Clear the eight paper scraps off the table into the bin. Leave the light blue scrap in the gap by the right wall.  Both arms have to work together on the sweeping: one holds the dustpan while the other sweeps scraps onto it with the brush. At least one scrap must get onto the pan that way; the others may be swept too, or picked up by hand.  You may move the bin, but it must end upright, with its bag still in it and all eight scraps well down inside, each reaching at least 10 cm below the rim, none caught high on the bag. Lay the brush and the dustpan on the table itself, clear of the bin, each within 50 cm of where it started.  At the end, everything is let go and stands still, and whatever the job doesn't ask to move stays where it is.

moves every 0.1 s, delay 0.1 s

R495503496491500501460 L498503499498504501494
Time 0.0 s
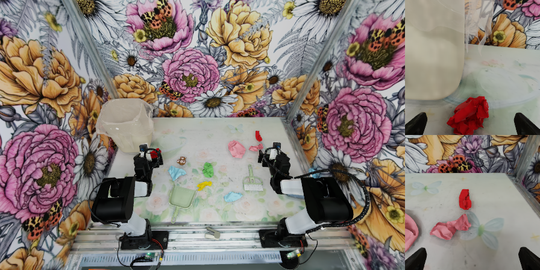C551 R595699383511532594599496490094 L431697382491525596599496510094

R490505493483500502460 L496506497495508501494
R485504489473500503476 L492510495492514502500
R481501489468500504500 L493511495490518503500
R481509484461501504500 L496509496490523504500
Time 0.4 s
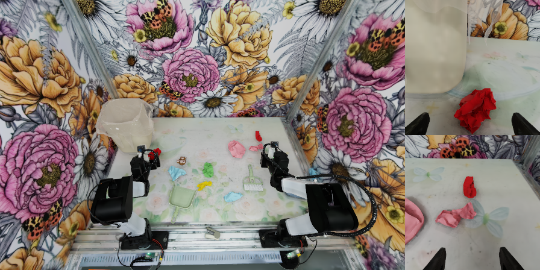C551 R591700382508547588600496493053 L427701380495532595600496506088

R482521475455502504500 L500506497490527505500
R483528467452503503500 L501507496490529505500
R483530464450502503500 L502510493489530504500
R482529461450502503500 L504513491488530503500
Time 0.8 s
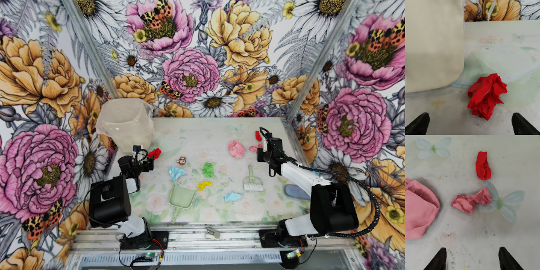C551 R584700381505574567600498495053 L422704379512542590599499488088

R481524460450502504500 L504517489487529503500
R480521459452501504500 L506519488487526502500
R479519457452501504500 L506519487488524501500
R481522457456501503500 L508513488492517499500
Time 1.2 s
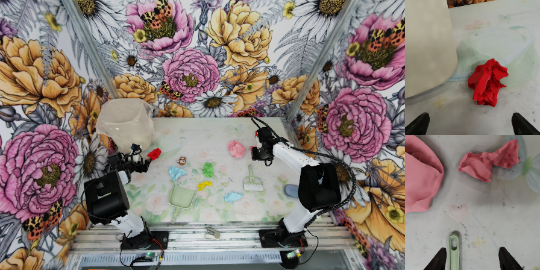C551 R578707377503596529600499496053 L420708378529553580594501466088

R482523458459501503500 L509508490495512498500
R488515463470501502500 L510504492498508498500
R494505471480501501500 L507500496499506498500
R497496478489501501500 L505499498500504498500
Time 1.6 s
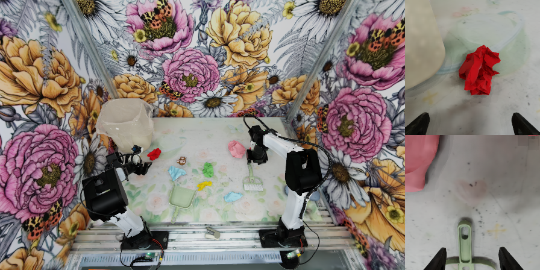C551 R573714370500600498600500496053 L421711376535557574590499457088

R498494485493501500500 L504498499500504498500
R498494489494501500500 L502497500500503498500
R498494489495501500500 L501498501
R498495491495501500500
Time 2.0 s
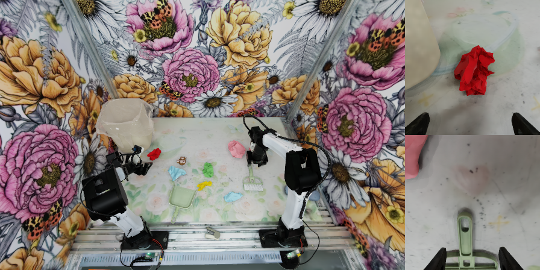C551 R573714368500600494600500496053 L422710375539557573589498454088

R499497492496501500500
R500498495
R501500497
hold
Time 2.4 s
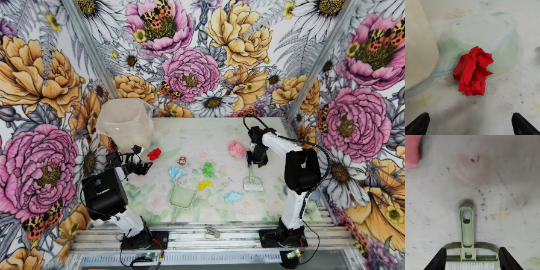C551 R573713366500600490600500495053 L422710375540557572588497453088

hold
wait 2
L505505511504502498500
L511510522508505496500
L517513533512507494500
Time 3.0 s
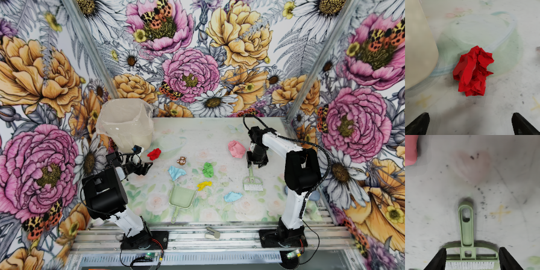C551 R573713366500599490600500495053 L422712376541556572588496453088

L522508540516509493500
L519498537516507495500
L514491531515505497500
L510488523511502499500
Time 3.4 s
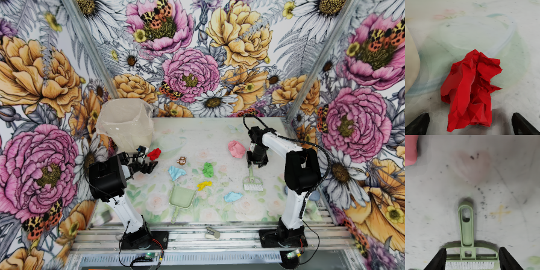C551 R573713366500599490600500495053 L427720384549548573584494447088

L510492519508501500500
L511495516505501500500
L510498515504501500500
L507498511
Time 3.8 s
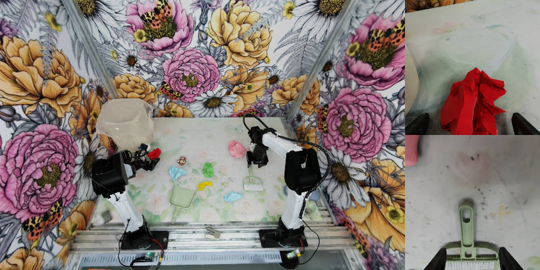C551 R573713366500599490600500495053 L429719389551543574583496445088

L504497508
L503497506
L503497505
L503497505
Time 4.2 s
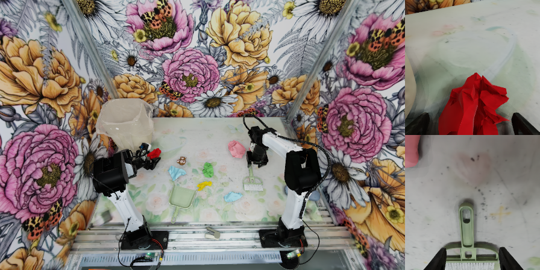C551 R573713366500600490600500495053 L430719390552542575583496445088

L503497505
L502498504501499501460
L500499503501499501460
L499500502500498501460
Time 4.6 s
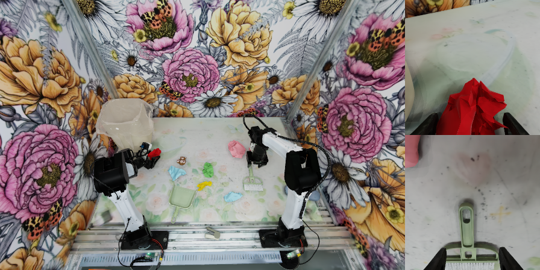C551 R573713366500600490600500495053 L431718391552541575583497444060

L499500501500499500460
L500501500500499500460
L500501499500500500460
L494494489
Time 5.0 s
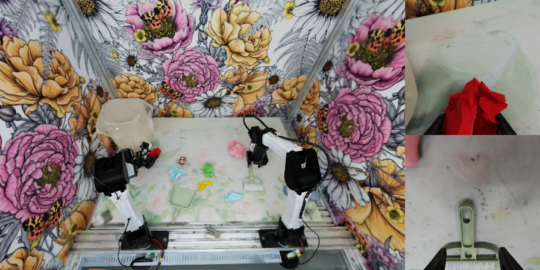C551 R573713366500600490600500495053 L430718392550541576584498445051

L487487478
L480477465
L475467456
L478465455
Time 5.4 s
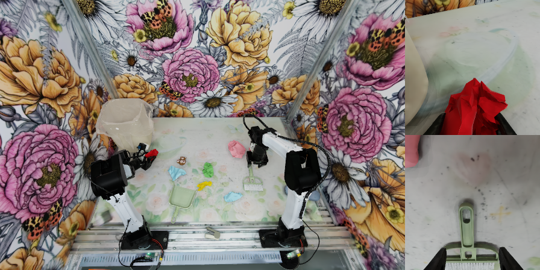C551 R573713366500600490600500495053 L425715387548542577585498448051

L486471456499505498490
L499487465497506497490
L507497474496506496490
L511500483497505496490
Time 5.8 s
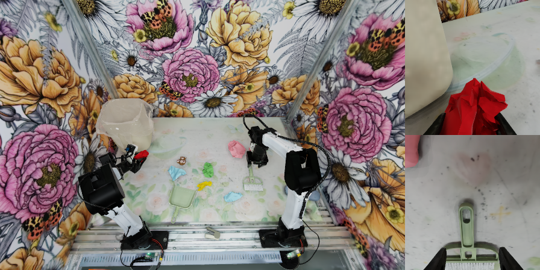C551 R573713366500600490600500495053 L417706379547541578586501448051

L509498487499504497490
L508496490500503497490
L507496490500503497490
L506496492500502498490
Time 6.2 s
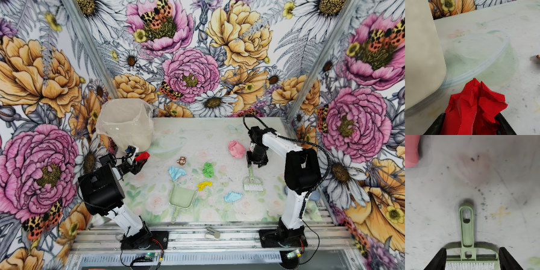C551 R573713366500600490600500495053 L419707377549542576584498446051

L503497494
L501499497
hold
hold
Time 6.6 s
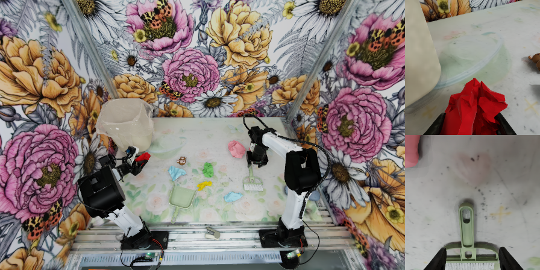C551 R573713366500600490600500495053 L420705375551541575583497445051

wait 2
L498483497493500504490
L496466494487500509490
L496437497487496510490
L498422499489493510490
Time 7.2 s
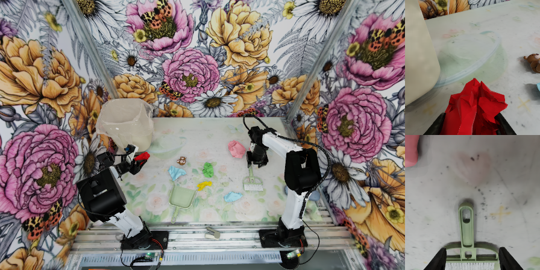C551 R573713366500600490600500495053 L419699375550546573584497445051

L505424496490490504490
L509429497490487498490
L507430502491485495490
L505426507494483495490
